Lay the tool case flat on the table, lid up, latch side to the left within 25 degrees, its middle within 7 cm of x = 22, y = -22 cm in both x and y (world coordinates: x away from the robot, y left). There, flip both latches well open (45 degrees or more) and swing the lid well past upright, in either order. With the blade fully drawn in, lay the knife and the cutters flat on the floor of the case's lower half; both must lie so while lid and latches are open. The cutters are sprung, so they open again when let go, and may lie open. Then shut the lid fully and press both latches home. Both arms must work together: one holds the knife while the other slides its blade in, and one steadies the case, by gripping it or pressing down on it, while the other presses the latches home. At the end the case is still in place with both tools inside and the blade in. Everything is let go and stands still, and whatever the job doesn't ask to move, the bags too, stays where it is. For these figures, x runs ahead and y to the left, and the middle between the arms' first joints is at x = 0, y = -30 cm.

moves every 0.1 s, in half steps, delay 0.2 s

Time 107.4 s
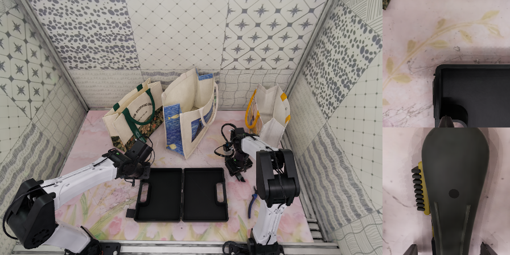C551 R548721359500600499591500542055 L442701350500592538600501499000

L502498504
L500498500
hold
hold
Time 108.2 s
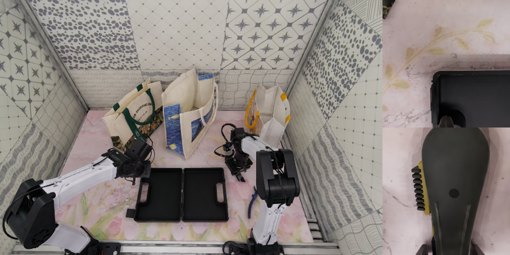C551 R548721359500600499591500542026 L443701352501591541600500498000

R500500500500500500475 L498562494494498502500
R500500500500500500475 L498558496
L498540498
L498526494
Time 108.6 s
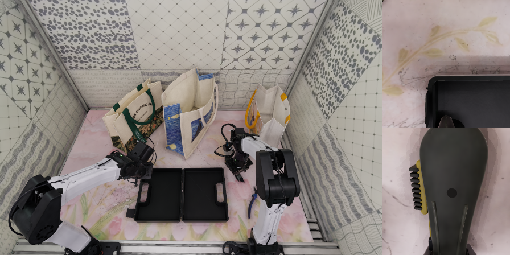C551 R548721359500600499591500542026 L443708353500592540600501498000

L482516493
L463516490
L447518487
L447510485
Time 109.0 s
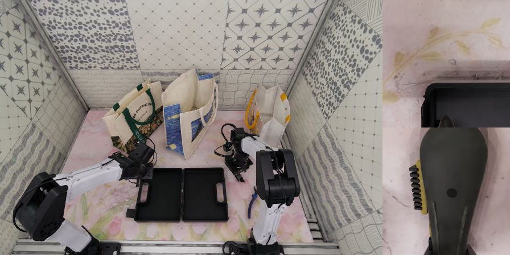C551 R548721359500600499591500542026 L441710354499591540600501500000

L467502486
L483504485498506498500
L493516484496506498500
L493524482496504498500
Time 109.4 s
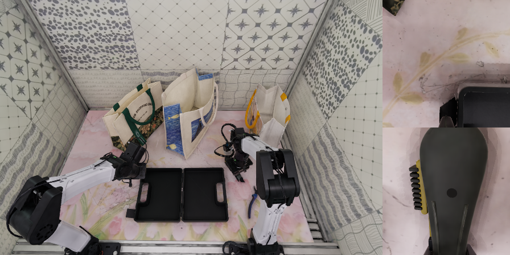C551 R548721359500600499591500542026 L435710354499591541600501501000

L489532481496502496500
L489538479494502496500
L485534481494502498500
L485528483494502498500
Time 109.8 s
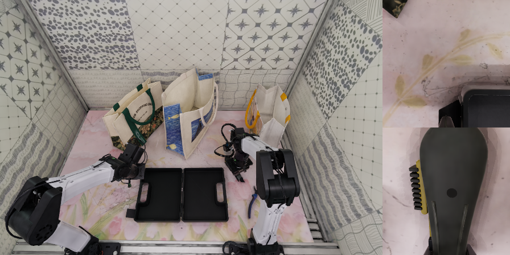C551 R548721359500600499591500542026 L433712354499591542600501500000

L489524483494504498500
L493520480492504498500
L497490480492504498500
L499468480494502498500
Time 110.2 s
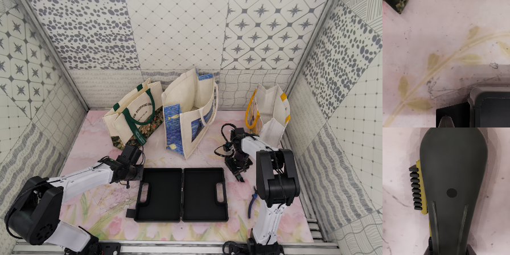C551 R548721359500600499591500542026 L432714354499591542600501500000

L499460482494502498500
L505450488
L505456488
L505462484494502498500
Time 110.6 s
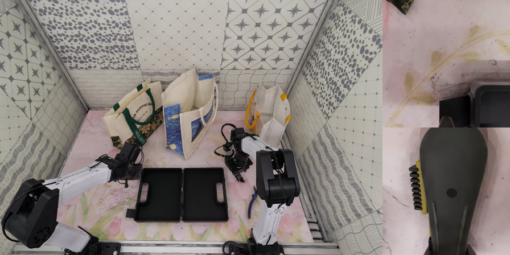C551 R548721359500600499591500542026 L431709354499591542600501499000

L505470482494502498500
L505474482
L505476482
L507476484
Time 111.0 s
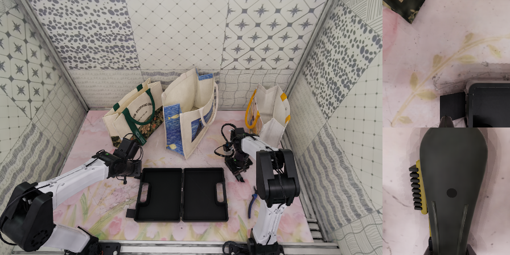C551 R548721359500600499591500542026 L431704354499591540600502499000

L507474486
L509476487
L509480485
L509486485
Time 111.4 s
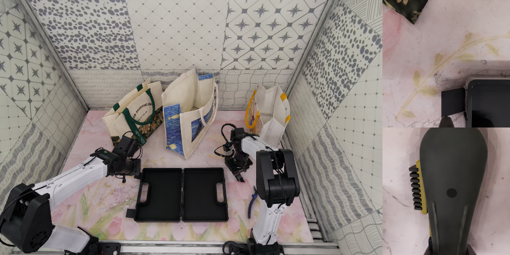C551 R548721359500600499591500542026 L431701354499592540600502499000

L507490486
L507492488
L507490490
L507492492
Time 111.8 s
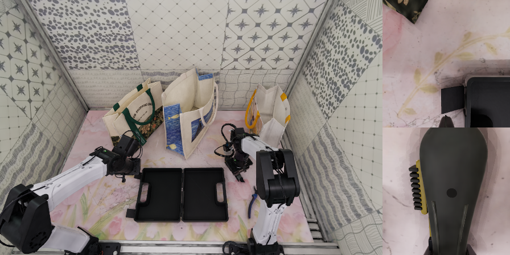C551 R548721359500600499591500542026 L432700353499592539600502498000

L506496494
L504500498
L504502498
hold
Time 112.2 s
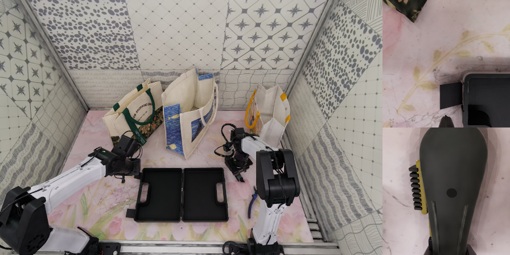C551 R548721359500600499591500542026 L432699352499592539600501499000

hold
hold
hold
hold
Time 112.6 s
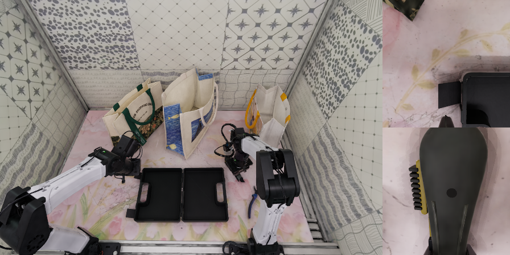C551 R548721359500600499591500542026 L432699352500592539600500499000

R500470500 L508492498504508496540
R500440500 L516484493507518492540
R500412500 L521478491511526489540
R500414508 L517486491510524493531
R490404505510496505490 L519494489508528494524
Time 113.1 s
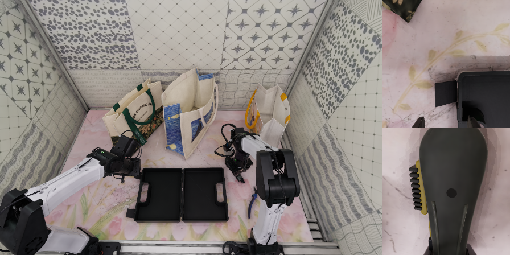C551 R548718357501600495591502542026 L434696352506590542600496495046

R480398495513490509490 L521496487508532494509
R473392492513486513490 L523492485509534491500
R453400489519478521490 L529480484513540489500
R437414482524470529490 L535476486517546487500
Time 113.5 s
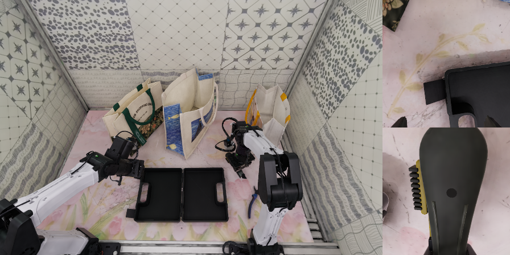C551 R547707357498600497590503544026 L437693350515588545598492482069

R420432475526464534490 L539474484519552485500
R416448469526462538490 L543474481519554483500
R414458473527462540490 L545472481521554483500
R413460481531460542490 L543470483521554481500
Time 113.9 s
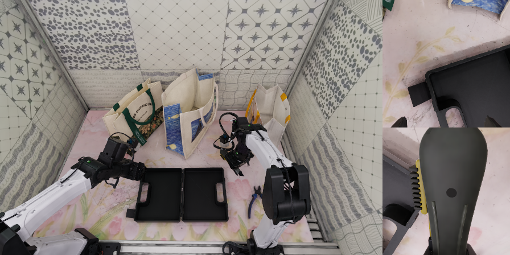C551 R537698352483598505580511558026 L443686346535581547590486458069

R409456487533460544490 L543470483521554481500
R407452488535460544490 L543468483523556481500
R405450488537460546490 L545468481523556481500
R405448486537460546490 L545466479525556480500
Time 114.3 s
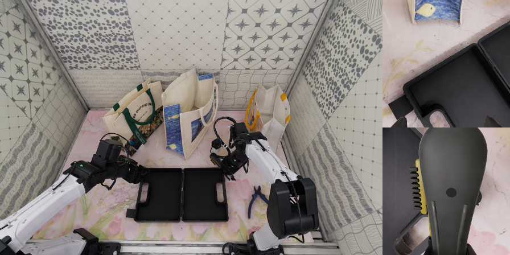C551 R528696347468594508568517571026 L448681344551574544578483439069

R405448486537460548490 L545464479525556478500
R405444488537460548490 L545462479525556478500
R405444486537458548490 L545460479525556476500
R405442484537458548490 L547456479527556476500
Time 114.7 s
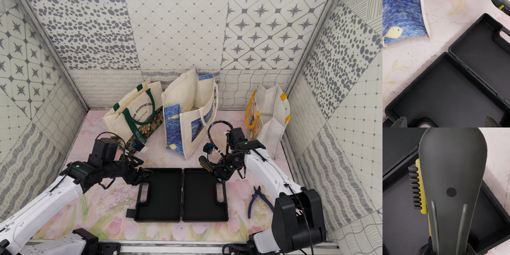C551 R516693343450586510551520584026 L454676341567565535559482421069

R405440482537458550490 L547452481527556476500
R407436482537458552490 L547448485528556474500
R411436483537462550490 L543448487528554474500
R419436485535464546490 L537456488525548476500
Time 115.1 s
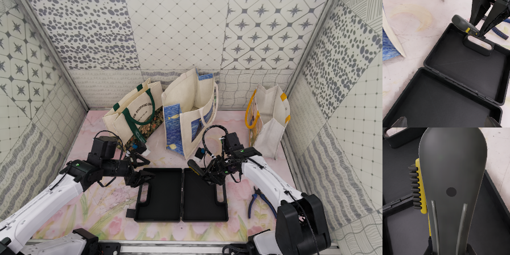C551 R504690338434574508531518593026 L460671337580555522536485408069

R429438488533470542490 L531462488523542481500
R450442495528478534490 L519472491517530485500
R456446497524480531490 L517478491515526487500
R460448494524482529490 L515484491511522489500
